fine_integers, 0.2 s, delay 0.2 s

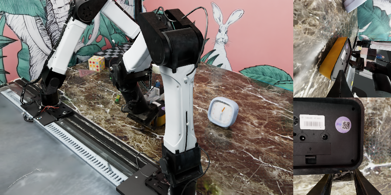R 156 -44 16, 39 -6 -92, 0 -100 7, 44. L 273 64 65, -40 -80 -45, -28 -36 89, 0. Camera -406 -567 579, 62 59 -51, 69 -73 0
15580,-4442,1592,30126,257,6188,4354,27276,6429,6466,19649,-5576,-2298,0

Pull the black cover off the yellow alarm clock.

13847,-3249,6682,30607,500,6674,4386,26880,6692,6113,19474,-6306,-2546,0
